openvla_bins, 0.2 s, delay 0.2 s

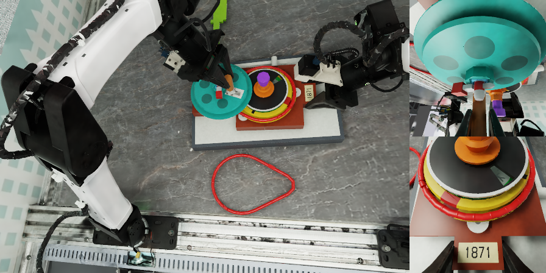R 238 -95 694, -55 24 80, 4 -95 32, 50. L 42 -117 633, 61 45 65, 41 -88 22, 15. Camera 712, -20 -31 -93

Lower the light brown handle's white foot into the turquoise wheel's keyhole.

128 128 128 128 128 128 25 128 127 129 127 128 128 0
